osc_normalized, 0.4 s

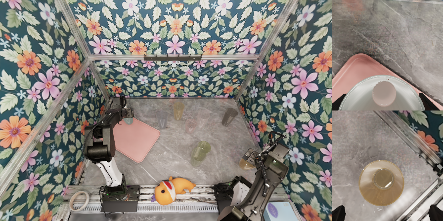R 122 -418 159, 37 -34 -87, -68 -73 0, 93. L 485 345 121, 64 3 -77, 7 -100 1, 79. Camera -119 63 888, 63 0 -78, -1 -100 0

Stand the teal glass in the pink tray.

[0.000, 0.000, 0.000, 0.000, 0.000, 0.000, -1.00, -0.001, -0.002, -0.003, 0.000, 0.009, 0.006, -0.58]
